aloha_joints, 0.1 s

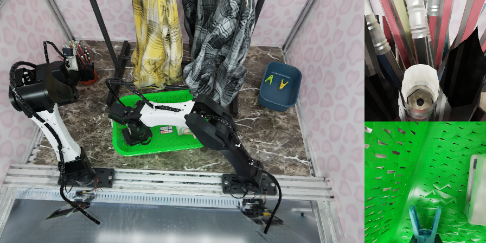R joints 70 126 95 -45 -2 41, 154 141 27, 2 21 -98, 50 -85 -17, 18. L joints 19 115 47 51 19 5, 493 425 91, 96 0 -29, 1 -100 1, 92. Camera -188 -47 857, 47 0 -88, 4 -100 2
[0.339, 2.001, 0.818, 0.889, 0.334, 0.095, 0.98, 1.215, 2.201, 1.655, -0.794, -0.038, 0.711, 0.19]

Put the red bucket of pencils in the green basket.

[0.339, 2.001, 0.818, 0.888, 0.334, 0.095, 0.55, 1.215, 2.202, 1.656, -0.794, -0.037, 0.711, 0.34]
